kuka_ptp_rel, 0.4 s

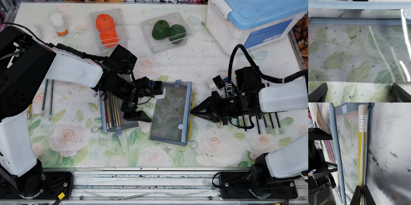R joints 6 90 23 -2 -51 28, 222 -150 27, 15 80 -59, -11 -57 -81, 6. L joints -36 112 54 -8 39 53, 245 -9 14, -11 -69 -72, -99 16 0, 89. Camera -119 -8 704, 48 -2 -88, 0 -100 2

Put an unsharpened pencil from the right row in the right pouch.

R: PTP_REL {A1 -0.20, A2 0.22, A3 -0.09, A4 0.35, A5 -0.31, A6 -0.27}
R: GRIP(0.0)
L: GRIP(90.1)
